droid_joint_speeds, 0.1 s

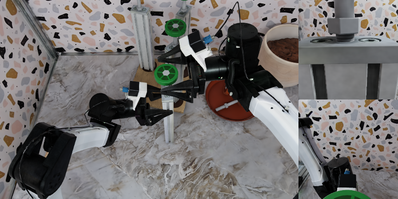R joints 22 103 92 2 -75 -8, 353 10 383, -11 99 -5, 99 11 0, 90. L joints -22 112 53 79 63 -18, 352 6 247, 7 -98 16, -100 -7 0, 61. Camera 0 -10 853, 51 10 -85, 6 -100 -8

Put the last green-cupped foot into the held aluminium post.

[0.00, 0.14, 0.26, -0.37, 0.02, -0.22, 0.02, 0.00, 0.00, 0.00, 0.00, 0.00, 0.00, 0.78]
